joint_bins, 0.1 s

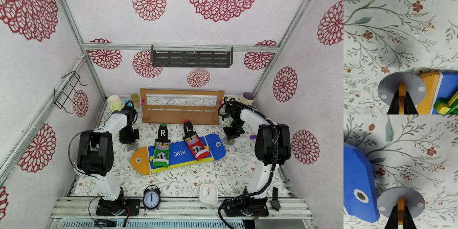R joints 1 112 83 -64 0 -13, 355 -298 65, -2 -1 -100, 25 -97 0, 8. L joints -4 102 72 -60 -1 -17, 314 281 75, 0 1 -100, 20 -98 -1, 8. Camera -140 60 876, 64 -1 -77, 0 -100 1

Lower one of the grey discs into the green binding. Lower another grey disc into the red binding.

133 127 132 124 128 133 0 121 127 132 123 128 121 0
